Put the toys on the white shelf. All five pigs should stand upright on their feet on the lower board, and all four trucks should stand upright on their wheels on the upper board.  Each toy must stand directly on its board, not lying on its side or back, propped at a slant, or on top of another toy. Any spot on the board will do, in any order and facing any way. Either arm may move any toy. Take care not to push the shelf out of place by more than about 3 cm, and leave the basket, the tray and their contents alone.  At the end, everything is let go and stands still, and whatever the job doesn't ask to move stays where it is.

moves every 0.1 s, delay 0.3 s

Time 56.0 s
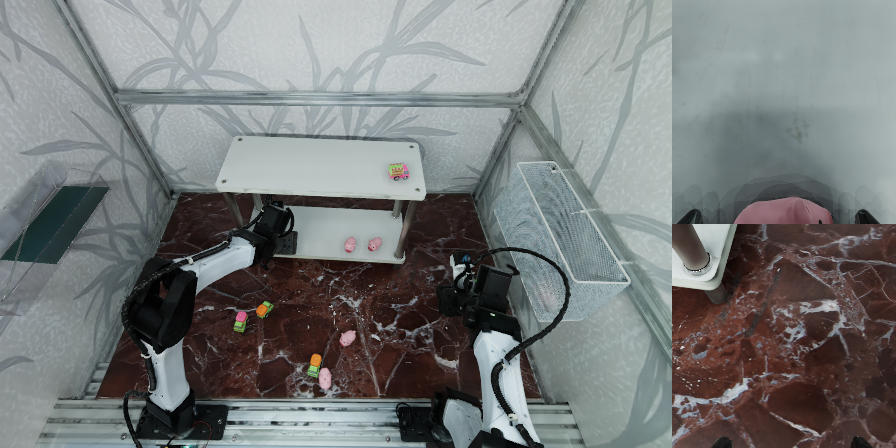C551 R574692348495572569600500507053 L459704396504577564600501493069

L542469430514551494506
L545478427515559493506
L539492424514562493500
L534499420513564492500
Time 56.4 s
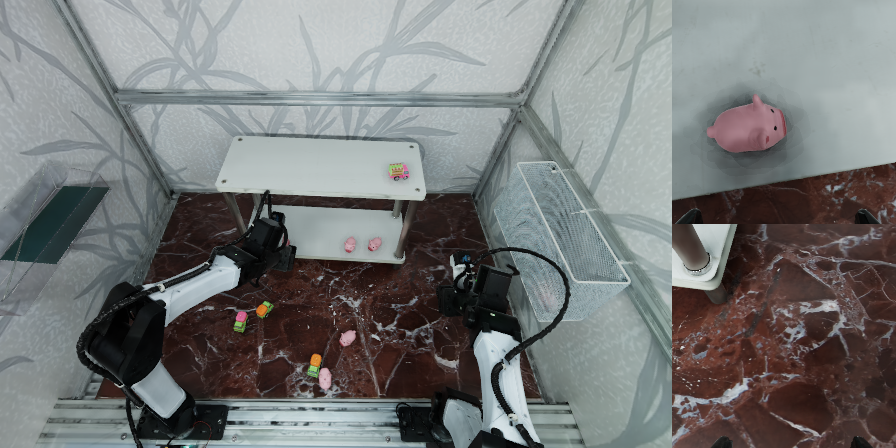C551 R574692348495572569600500507053 L462697382514574565597501478069

L527506416511564490500
L522509414510563488500
L517510413508561486500
L516511411506560485500
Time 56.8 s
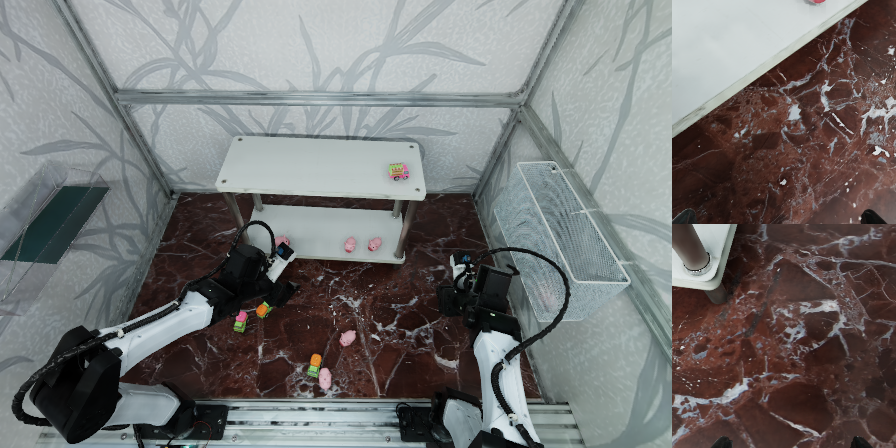C551 R574692348495572569600500507053 L470695356555567550567500426075

L514508415505557483500
L511508417502553483500
L510509432501543485500
L509511445499535487500
